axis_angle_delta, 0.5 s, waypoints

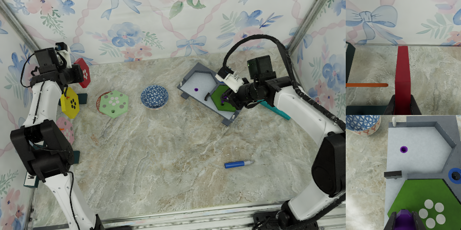R 432 -168 145, 42 46 -79, 72 -69 -2, 19. L 615 400 142, 73 -6 -68, -2 -100 8, 15. Camera 3 52 853, 47 -2 -88, -9 -100 -2

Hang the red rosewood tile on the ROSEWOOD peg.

right position: 3.7 3.4 5.0; rotation: -0.06 -0.58 -0.82 3.8; gripper: 0.0
left position: -0.1 0.7 -0.9; rotation: 0.14 -0.97 0.19 0.2; gripper: 0.0
